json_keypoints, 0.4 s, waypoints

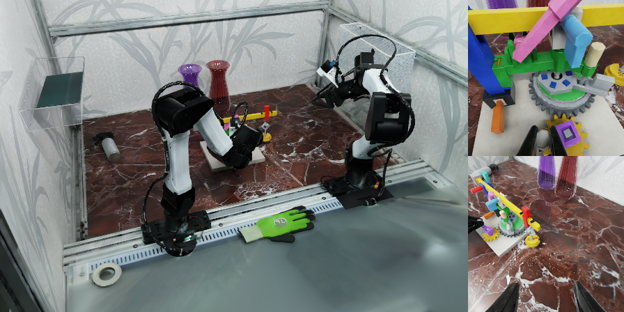R 235 -267 221, 64 58 -50, 67 -74 0, 52. L 245 41 72, 89 -18 -42, -21 -98 -1, 13. Camera -805 397 861, 76 -26 -60, -32 -95 0
{"right": {"points": [158.0, -336.2, 281.0, 210.6, -240.0, 220.5, 258.9, -293.0, 220.6]}, "left": {"points": [138.0, 63.6, 121.8, 241.5, 25.4, 71.7, 248.2, 57.6, 72.0]}}

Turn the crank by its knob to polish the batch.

{"right": {"points": [157.8, -336.1, 280.8, 210.3, -239.7, 220.3, 258.9, -293.1, 220.4]}, "left": {"points": [140.1, 66.0, 121.1, 242.3, 20.5, 71.2, 251.9, 69.2, 71.2]}}
